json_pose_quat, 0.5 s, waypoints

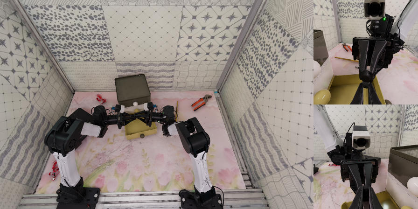R 383 48 178, 1 100 8, 100 -1 -3, 11. L 381 67 155, 18 -98 -2, -98 -18 5, 9. Camera -91 -79 908, 61 2 -79, 4 -100 1
{"right": {"position": [0.383, 0.048, 0.178], "rotation": [0.525, -0.490, -0.470, -0.514], "gripper": 0.011}, "left": {"position": [0.381, 0.067, 0.155], "rotation": [0.462, 0.559, -0.444, 0.527], "gripper": 0.009}}

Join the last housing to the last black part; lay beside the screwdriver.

{"right": {"position": [0.382, 0.047, 0.184], "rotation": [0.525, -0.481, -0.469, -0.522], "gripper": 0.000}, "left": {"position": [0.379, 0.067, 0.162], "rotation": [0.461, 0.558, -0.448, 0.525], "gripper": 0.000}}
